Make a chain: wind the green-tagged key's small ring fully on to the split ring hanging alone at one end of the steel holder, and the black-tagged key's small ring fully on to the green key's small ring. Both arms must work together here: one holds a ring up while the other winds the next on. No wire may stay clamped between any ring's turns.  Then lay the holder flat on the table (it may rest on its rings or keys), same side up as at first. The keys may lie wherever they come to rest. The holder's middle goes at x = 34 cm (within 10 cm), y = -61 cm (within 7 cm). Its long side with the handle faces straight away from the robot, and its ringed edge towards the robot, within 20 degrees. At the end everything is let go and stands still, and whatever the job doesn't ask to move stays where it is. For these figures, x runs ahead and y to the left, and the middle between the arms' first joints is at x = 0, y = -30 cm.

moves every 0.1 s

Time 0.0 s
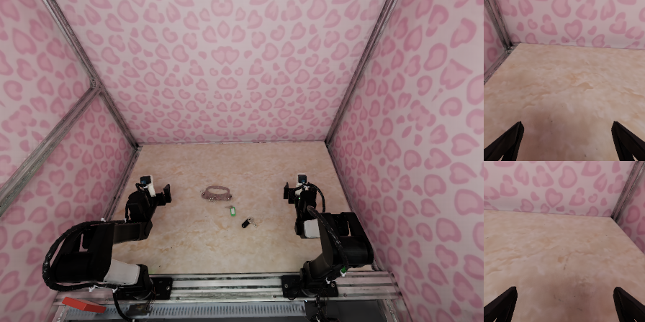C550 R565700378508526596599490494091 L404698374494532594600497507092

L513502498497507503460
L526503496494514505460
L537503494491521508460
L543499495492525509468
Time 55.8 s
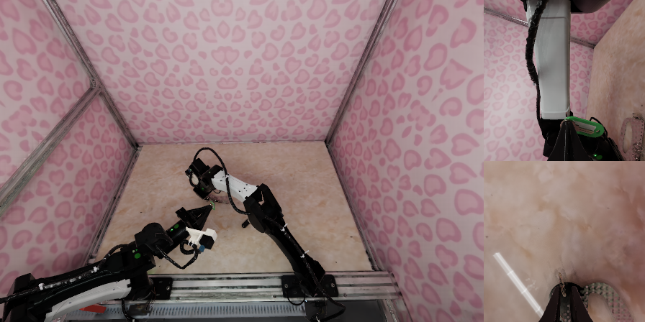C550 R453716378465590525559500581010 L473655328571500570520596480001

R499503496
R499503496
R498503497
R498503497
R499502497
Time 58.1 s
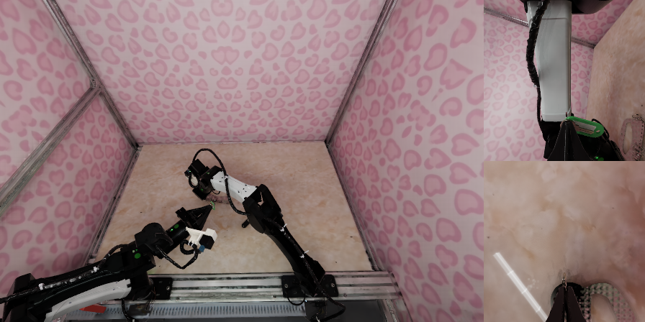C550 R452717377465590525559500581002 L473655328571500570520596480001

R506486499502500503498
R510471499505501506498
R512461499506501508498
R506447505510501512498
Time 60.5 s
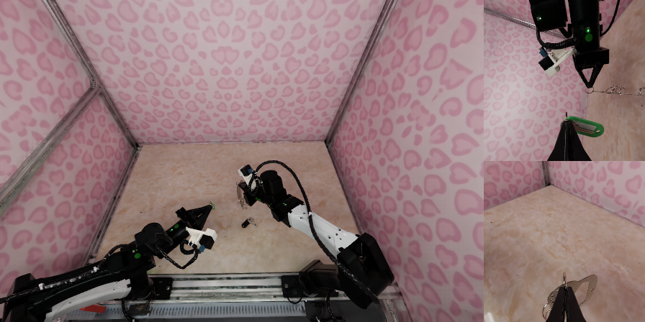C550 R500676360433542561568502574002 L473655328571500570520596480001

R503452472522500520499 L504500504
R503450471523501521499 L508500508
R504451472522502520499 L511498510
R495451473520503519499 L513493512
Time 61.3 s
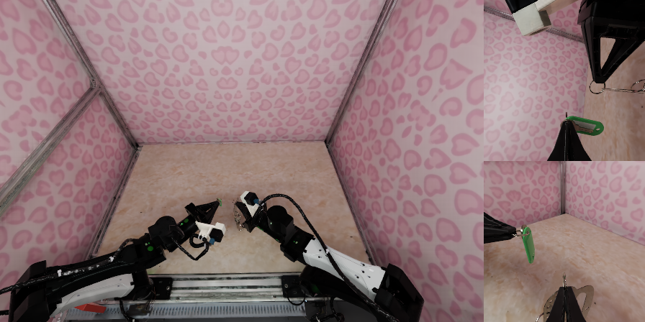C550 R496671338425518564565499576002 L478658334570504571517596478001

R495463495510506513499 L507486504502502496500
R493464492510504513499 L508488505502502496500
R494464493509504512499 L508488503502502497500
R496465496509505512499 L507489503502502497500
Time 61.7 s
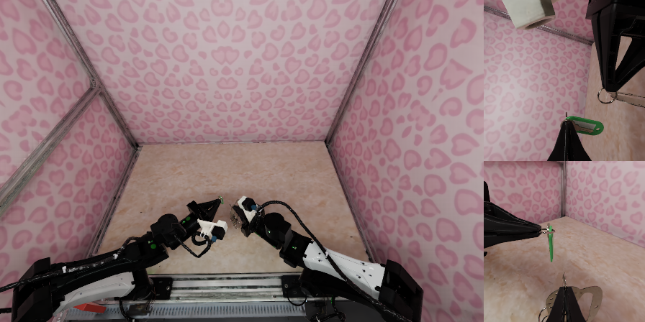C550 R494671335426516565565498576002 L480658335570503571518596478001

R496464497509504512499 L506489502502502497500
R497465497508504513499 L506489502502502497500
R497466497508503512499 L505489502502502497500
R496466497507503512499 L505490502502502497500
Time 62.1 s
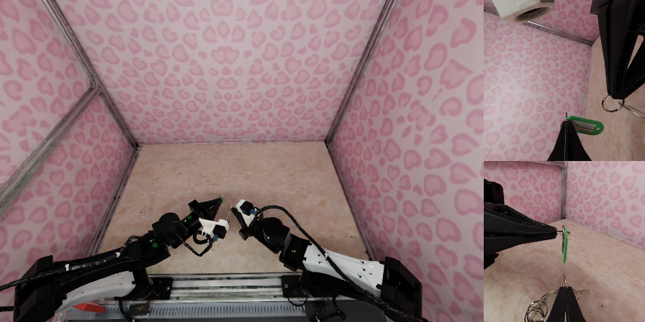C550 R493670332426513566566496575002 L481657336570503571518596478001

R497466498507503512499 L505490502502502497500
R498467500507503512499 L505490501502502497500
R499468502506502512499 L504490500501502497500
R499469503506502511499 L503489500502502497500
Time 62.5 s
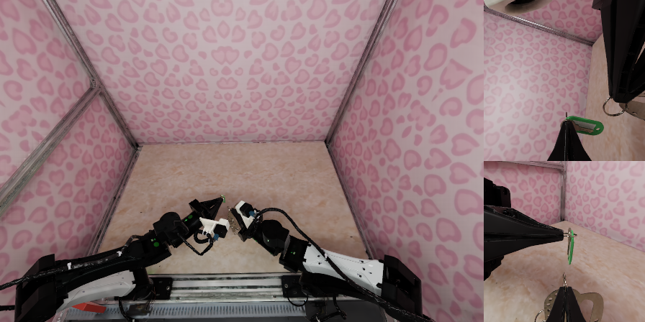C550 R492669331427512567567496574002 L481657336570503571518596478001

R499469502506501511499 L503490500501502497500
R499469502505501511499 L503491500501502497500
R499469502505501511499 L502492500
R499471502505501510499 L502495499
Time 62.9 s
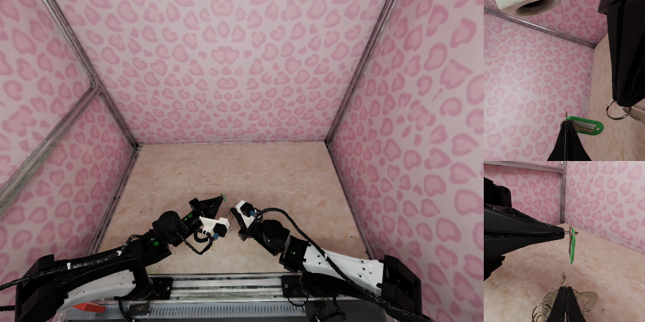C550 R492668331427509567568497574002 L482655337571500570520596479001

R499474502504501509499 L501498500
R498478501504501507499
R498483501503500505499
R498488500502500503499
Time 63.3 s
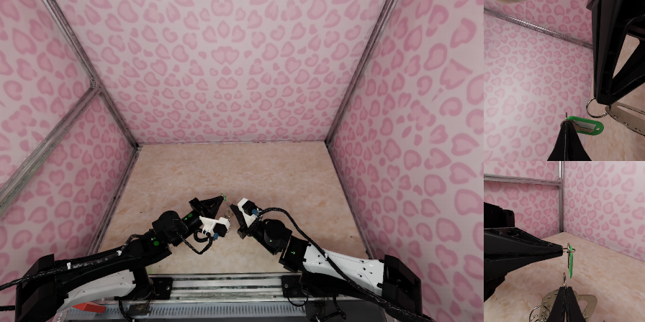C550 R492662332427502568568499573002 L482655336572500570520596479001

R499495500
hold
R500504500
R499504500
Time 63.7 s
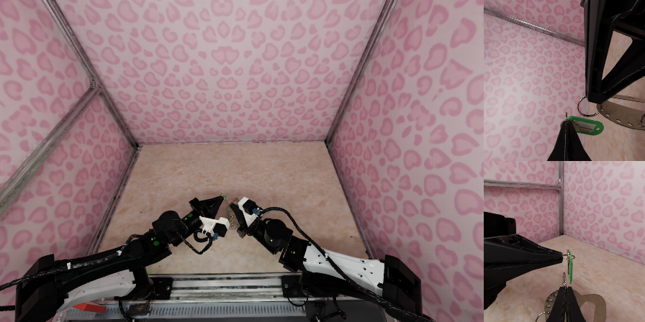C550 R492661332427500569569499573002 L482655336572500570521596479001

R499504500
R500503500
R500502500
R500502500
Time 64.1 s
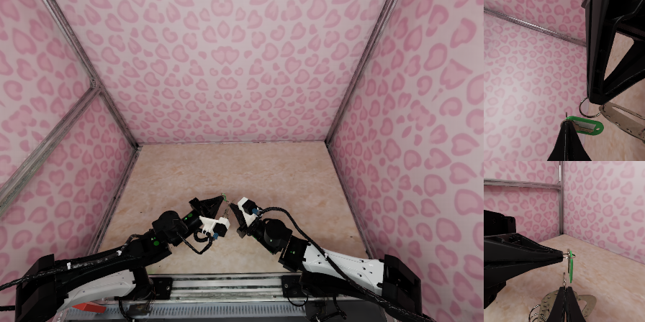C550 R492661332427501568568499573002 L482655336572500570521596479001

R500502500
R500502500
R500502500
hold
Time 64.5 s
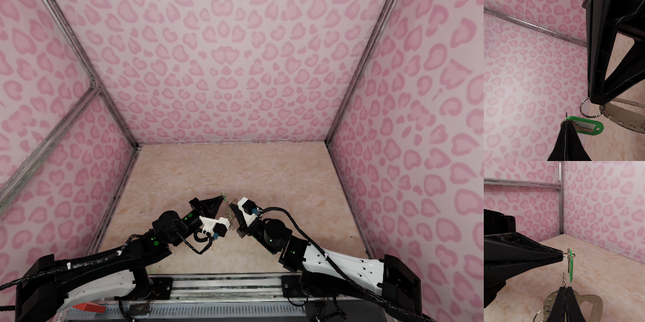C550 R492662332427501568568499573002 L482655336572500570521596479001

hold
hold
hold
hold
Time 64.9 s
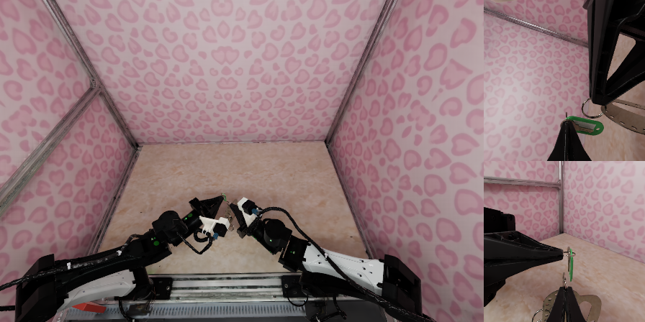C550 R492662332427502568568499573002 L482655336572500570521596479001

hold
hold
hold
hold
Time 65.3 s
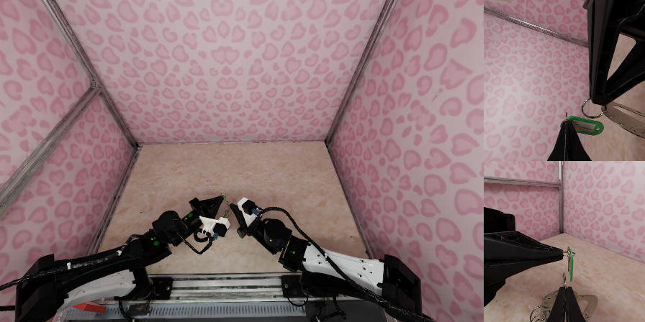C550 R492662332427502568568499573002 L482655336572500570521596479001

hold
hold
hold
hold
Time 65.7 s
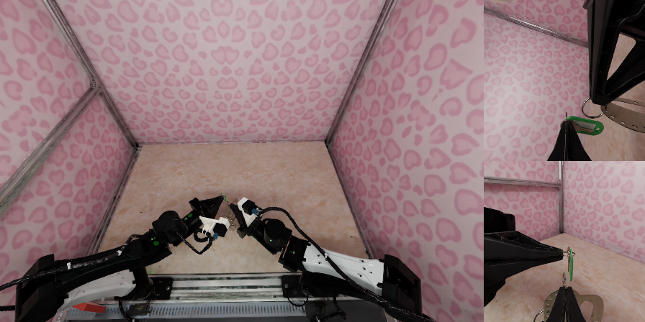C550 R492662332427502568568499573002 L482655336572500570521596479001

hold
hold
hold
hold
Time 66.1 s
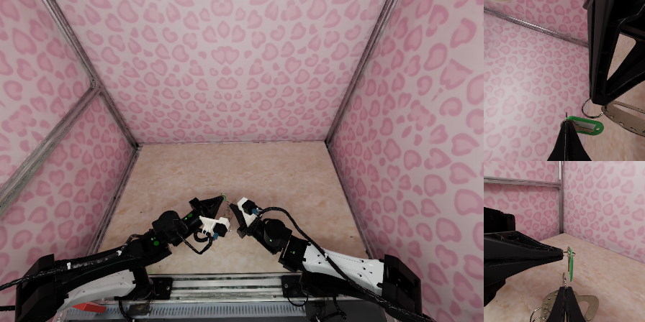C550 R492662332427502568568499573002 L482655336572500570521596479001

hold
hold
hold
hold
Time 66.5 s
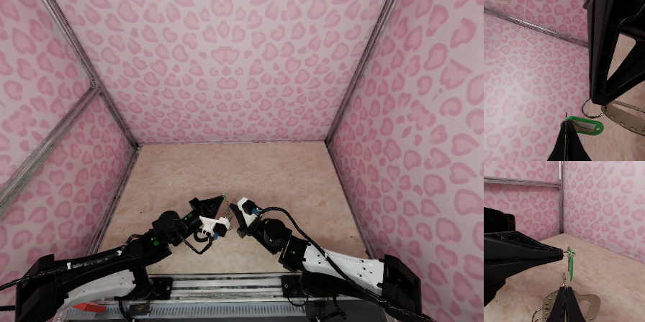C550 R492662332427502568568499573002 L482655336572500570521596479001

hold
hold
hold
hold
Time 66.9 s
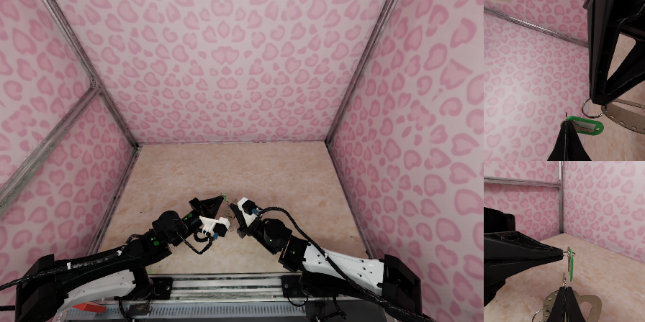C550 R492662332427502568568499573002 L482655336572500570521596479001

hold
hold
hold
hold
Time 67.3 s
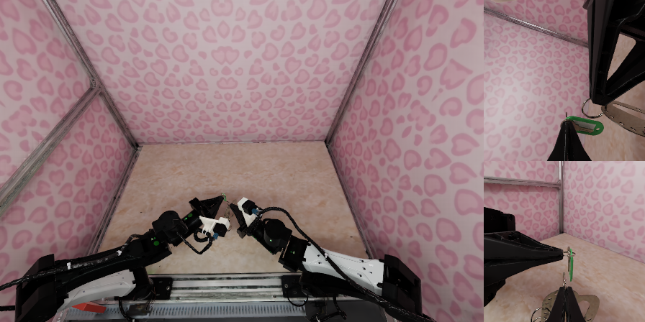C550 R492662332427502568568499573002 L482655336572500570521596479001

hold
hold
hold
hold
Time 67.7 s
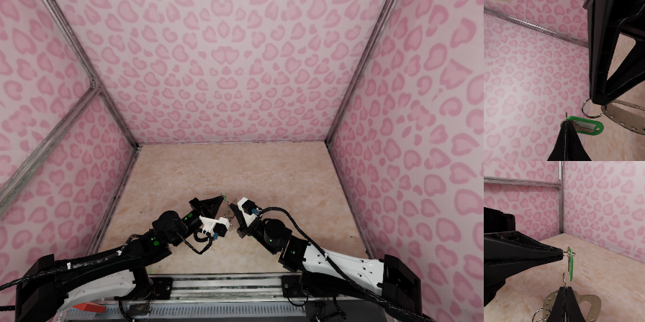C550 R492662332427502568568499573002 L482655336572500570521596479001

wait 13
R498499502 L499501500
R496498504
R496498504
R495500505
R495500506
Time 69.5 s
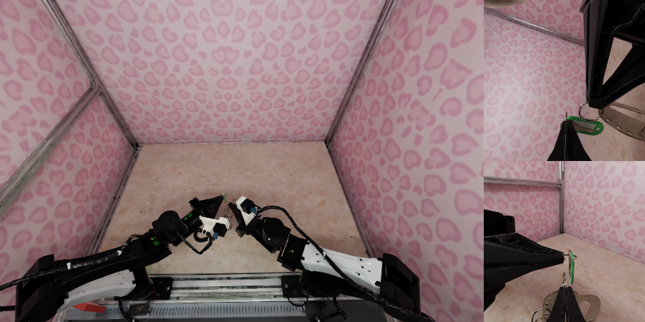C550 R490662333427502568568499573002 L482655337572500570521596479001

R493499507
R493498507
R495496505
R498496503
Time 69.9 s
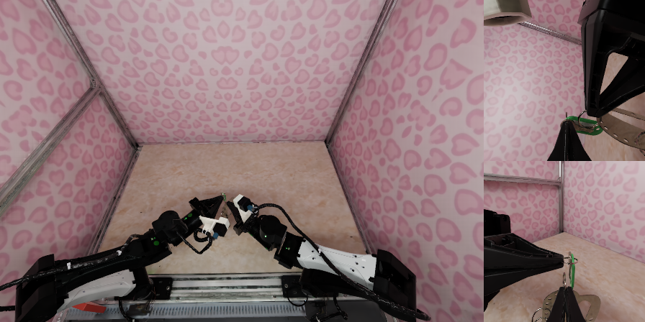C550 R489662334427503568568499573002 L482655337571500570521596479001

R499497502
R499497502
R499498502
R499498502
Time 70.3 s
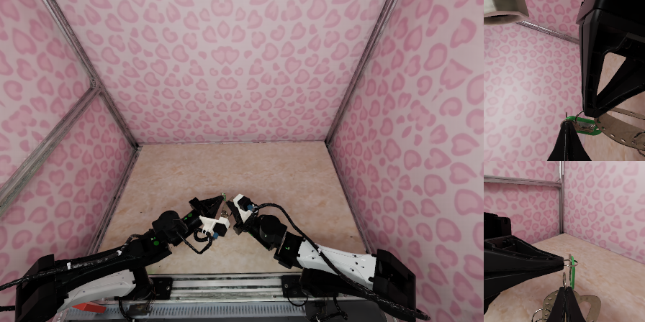C550 R489661334427502568568499573002 L482655337571500570521596479001

hold
hold
hold
hold
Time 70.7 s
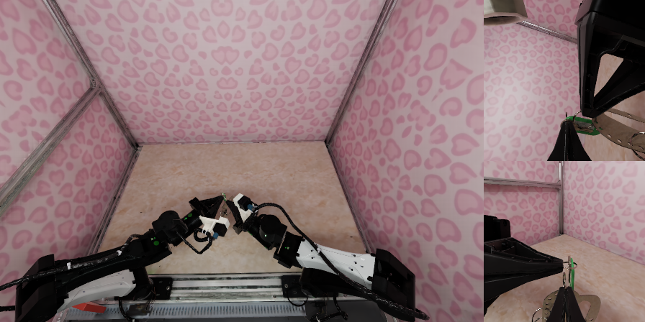C550 R488661335427501568568499573002 L482655337571500570521596479001

hold
hold
hold
hold
hold
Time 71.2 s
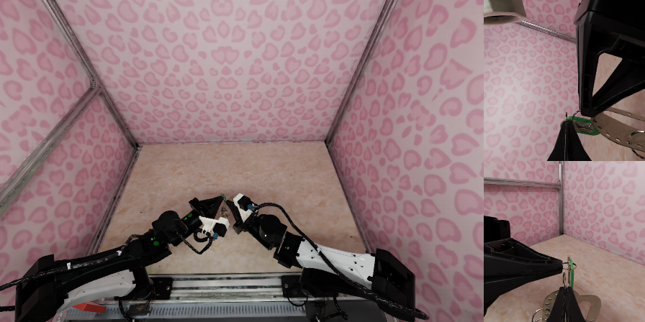C550 R488661335427501568568499573002 L482655337571500570521596479001

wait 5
R500499499 L500501499
R501498498 L500502500
R501497498500500501499 L500502500500500501500
R500496499 L501501500
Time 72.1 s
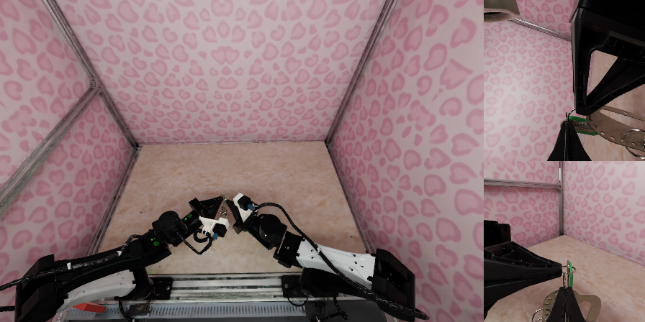C550 R488660335427501568568499573002 L482656337571501570520596479001

R500495499 L501501500
R500493499 L501502499500500501500
R500493498 L501502500
R500494498 L501503500
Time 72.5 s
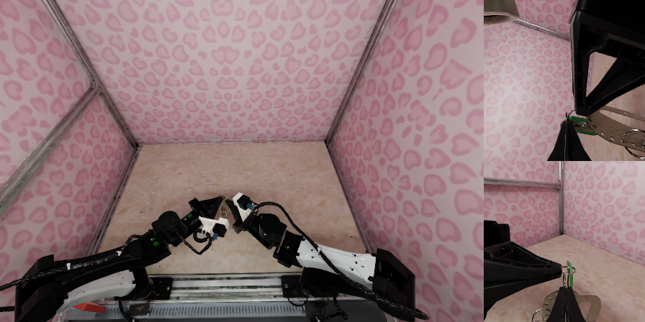C550 R488660335427502568568499573002 L481655336571500570520596479001

R500494498 L501503500
R501495498 L502503500
R501495498 L501503500
R501494498 L501503500
R501495499 L501503501
R501495499 L501503501
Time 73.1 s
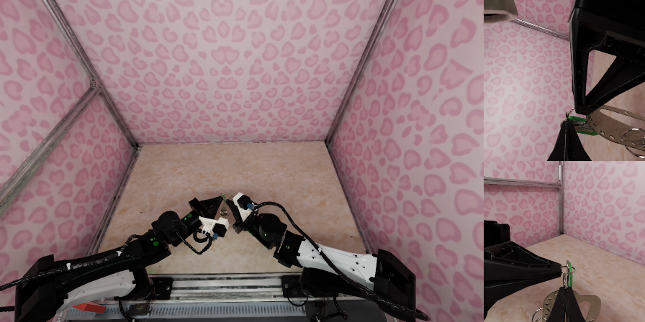C550 R488660335427502568568499573002 L481655336571500570520596479001

R500495499 L500503501
R500496500 L501503501
R500496500 L501503500
R500496500 L501503500
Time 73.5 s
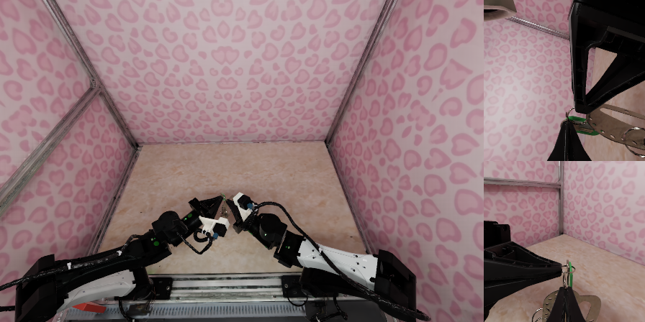C550 R488660335427502569569499573002 L481655337571500571520596479001

R500496500 L500503500
R500496500 L500503500
R500496500 L500503500
R500496500 L500503500
R500496500 L500503500
R500496500 L501503500
R500496500 L501503499
R500497500 L501503499
R500497500 L500503500
R500497500 L500503500
R500497500 L500503500
R500497500 L501503499
R500497500 L501503499
R502497502501501502499 L501502499
R503497503501502502499 L500502500
R505497504501503502499 L500502500
R506497505501504502499 L500502500
R508497507501505502499
R510497508501506501499 L500501499
R512498510501508501499
R513498511501509501499
R513498511501508501499
R512497511501508502499
R512497511501508502499
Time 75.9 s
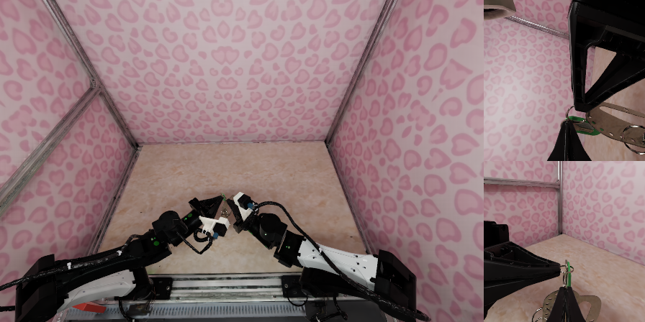C550 R489660335428502569569499572002 L481655337571500571520596479001

R512497511501508502499
R512497510501508502499
R512497510501508502499
R512497510501508502499
R511497510501508502499
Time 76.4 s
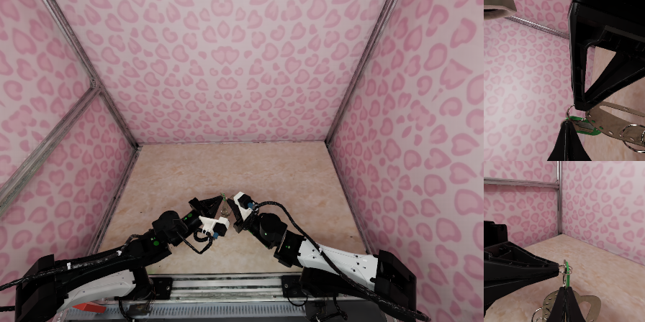C550 R489660336429502570570499571001 L481655337571501571520596479001

R511497509501507501499
R509498507501506501499
R507499505501505501499
R507499505501505501499 L500502499
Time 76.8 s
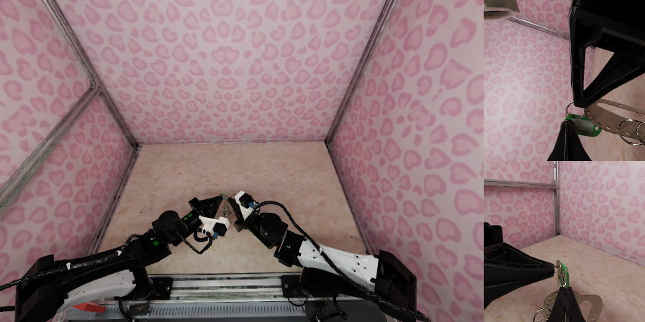C550 R490659336430502571571499571001 L481655337571500571520596479001

R507499505500505501499 L500502499
R507499505501505501499 L500502499
R507500505501505501499 L500502499
R507500505500505501499 L500502499
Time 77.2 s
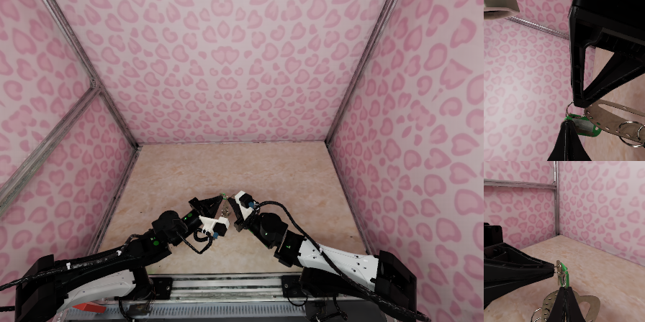C550 R490659336430501571571499570001 L481655337571500570520596479001

R507500505500505501499 L500502499
R507500505500505501499 L500502499
R507500505500505501499 L500502499
R507500505500505501499 L500503499
